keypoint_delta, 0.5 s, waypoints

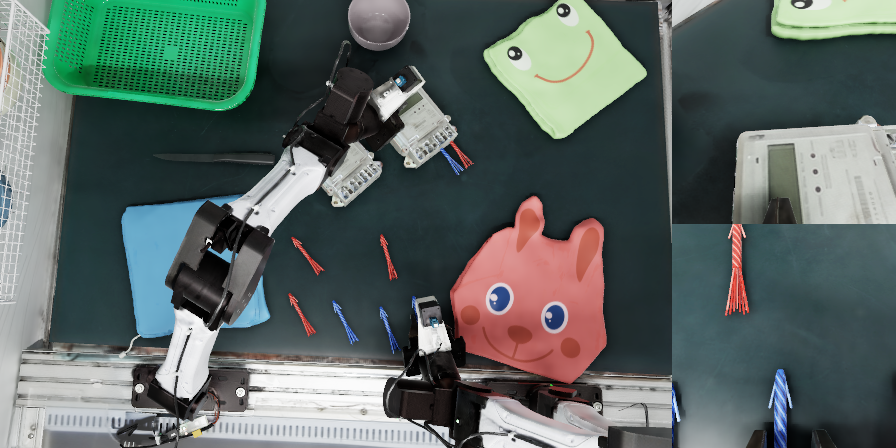R 151 926 -48, -12 71 69, 98 -2 19, 26. L 113 877 331, 68 57 45, 54 1 -84, 0. Camera 940, 0 99 13, 100 0 0

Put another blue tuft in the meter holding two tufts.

R497504500502499500493501498 L499506499498505494498505495
